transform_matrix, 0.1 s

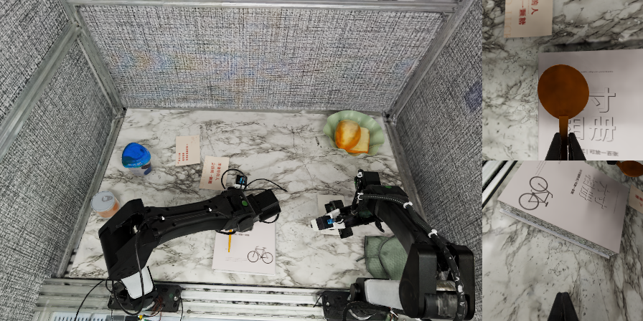R 200 -184 110, 0 74 -68, 92 26 29, 0. L 226 64 104, 45 17 -88, -3 -98 -20, 6. Camera -132 24 933, 56 2 -83, 4 -100 0
right matrix: -0.394 0.919 0.002 0.200 0.622 0.265 0.737 -0.184 0.676 0.291 -0.676 0.110; gripper: 0.000
left matrix: 0.893 -0.030 0.449 0.226 -0.117 -0.979 0.167 0.064 0.434 -0.202 -0.878 0.104; gripper: 0.006

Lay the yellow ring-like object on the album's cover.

right matrix: -0.394 0.919 0.003 0.200 0.622 0.265 0.737 -0.184 0.676 0.292 -0.676 0.110
left matrix: 0.885 0.017 0.465 0.222 -0.089 -0.974 0.206 0.066 0.456 -0.224 -0.861 0.085; gripper: 0.002
